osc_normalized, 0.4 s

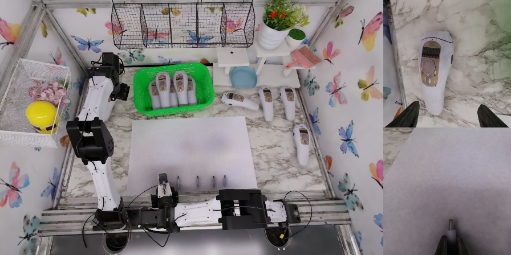R 126 142 21, 79 22 -58, 17 -98 -14, 9. L 515 353 125, 33 25 -91, -12 -94 -31, 69. Camera -39 40 894, 44 -3 -90, -3 -100 2

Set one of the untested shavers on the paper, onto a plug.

[0.000, 0.000, 0.000, 0.000, 0.000, 0.000, 1.00, 0.028, 0.099, -0.117, 0.061, 0.040, -0.018, -0.47]
